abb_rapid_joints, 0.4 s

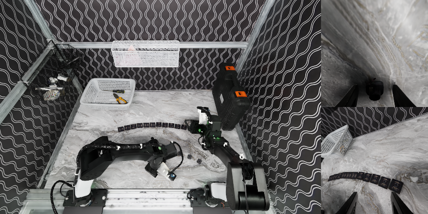R joints 0 74 32 13 -29 18, 362 -227 143, 76 47 -44, 23 -84 -50, 50. L joints -69 117 79 -53 0 57, 138 -33 16, 0 2 -100, -82 57 1, 51. Camera -125 -62 879, 63 0 -78, 0 -100 0
T_ROB_R: MoveAbsJ [-0.1,74.2,31.5,13.5,-28.5,18.0], vmax, fine, tool0;
T_ROB_R: g_MoveTo 49.7;
T_ROB_L: MoveAbsJ [-69.1,116.7,78.9,-52.8,-0.4,56.7], vmax, fine, tool0;
T_ROB_L: g_MoveTo 50.9;

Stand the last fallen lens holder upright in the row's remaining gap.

T_ROB_R: g_MoveTo 50.2;
T_ROB_L: MoveAbsJ [-69.1,116.5,78.1,-52.1,-0.2,56.0], vmax, fine, tool0;
T_ROB_L: g_MoveTo 52.1;
